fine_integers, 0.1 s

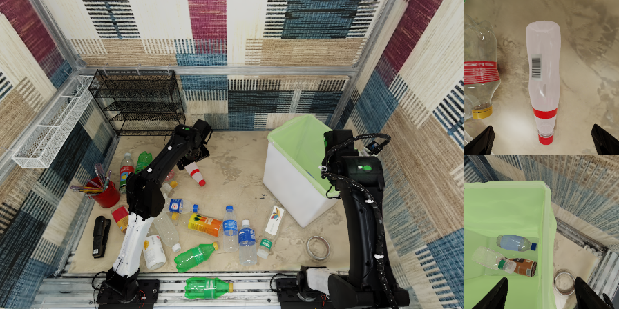R 246 -393 340, 39 -53 -75, -83 -56 -3, 67. L 476 125 115, 27 19 -94, 56 -83 -1, 93. Camera -107 -49 914, 61 -1 -79, -1 -100 0
24580,-39276,33964,23650,-12790,9061,6666,47558,12524,11507,-28659,-8672,-4768,9300

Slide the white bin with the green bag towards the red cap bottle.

23982,-39448,33749,23535,-12740,8964,6642,47654,12513,11739,-28679,-8629,-4895,9300
